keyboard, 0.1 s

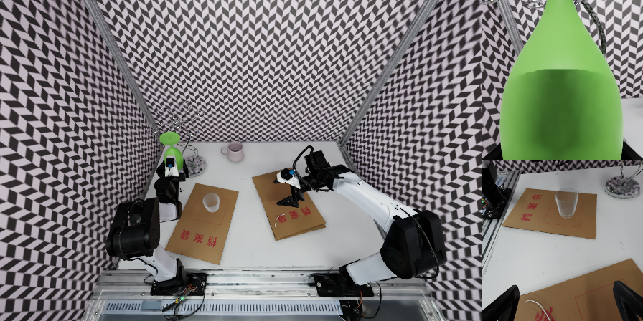R 144 622 335, -84 54 -1, 0 3 100, 93. L -313 619 491, -15 -5 99, 97 19 16, 81. Camera 798, -1 78 63, 100 1 0

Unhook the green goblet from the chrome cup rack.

L> r4 s1 x8
